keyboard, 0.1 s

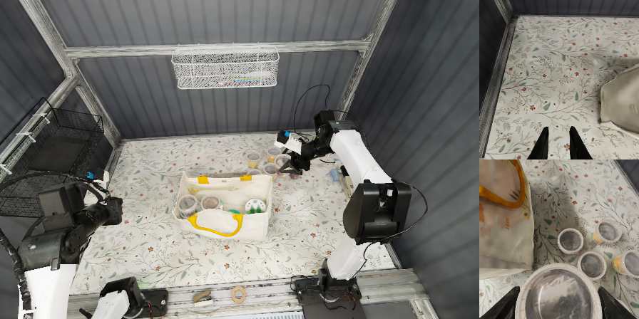R 153 602 496, -67 72 18, 25 -1 97, 69. L -367 563 315, -5 66 75, 100 0 7, 21. Camera 825, -1 76 65, 100 1 0

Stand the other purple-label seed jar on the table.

R> d3 f14 w1 k1 x6
